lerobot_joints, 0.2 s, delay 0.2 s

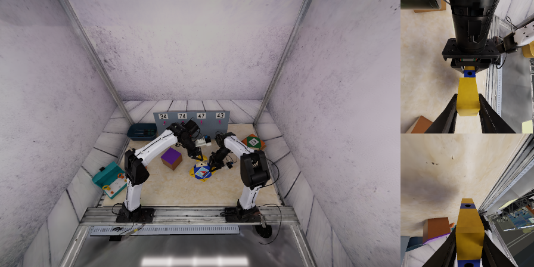R joints 18 103 77 -79 -36 102, 233 -129 133, -35 51 -79, -93 -11 35, 30. L joints -43 118 118 -75 35 28, 264 -70 220, -22 -57 -79, -92 -13 36, 30. Camera -142 -67 893, 66 0 -75, 0 -100 0
{"right_j1.pos": 17.7, "right_j2.pos": 102.6, "right_j3.pos": 76.7, "right_j4.pos": -78.7, "right_j5.pos": -36.5, "right_j6.pos": 101.7, "right_grip.pos": 35, "left_j1.pos": -43.1, "left_j2.pos": 118.2, "left_j3.pos": 118.4, "left_j4.pos": -75.0, "left_j5.pos": 34.7, "left_j6.pos": 28.2, "left_grip.pos": 34}

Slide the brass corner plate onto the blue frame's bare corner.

{"right_j1.pos": 17.7, "right_j2.pos": 102.7, "right_j3.pos": 76.7, "right_j4.pos": -78.5, "right_j5.pos": -36.2, "right_j6.pos": 101.7, "right_grip.pos": 0, "left_j1.pos": -43.2, "left_j2.pos": 114.9, "left_j3.pos": 112.3, "left_j4.pos": -70.7, "left_j5.pos": 35.2, "left_j6.pos": 28.5, "left_grip.pos": 26}
